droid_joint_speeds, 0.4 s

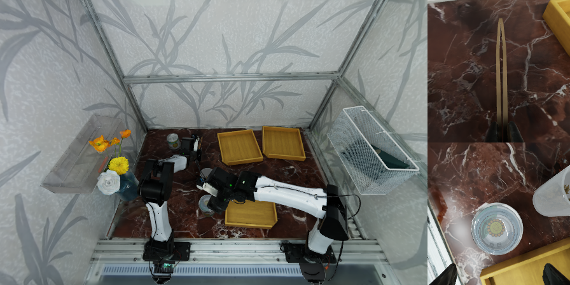R joints 67 101 88 -49 1 -1, 172 95 165, 19 42 -89, 92 -40 0, 81. L joints -9 113 66 4 2 -1, 499 210 55, 71 -16 -68, -19 -98 2, 8. Camera -125 69 888, 64 4 -76, 2 -100 -3

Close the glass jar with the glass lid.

[0.00, 0.03, -0.02, 0.04, 0.00, 0.00, 0.13, 0.01, 0.04, 0.00, 0.01, 0.01, 0.01, 1.00]
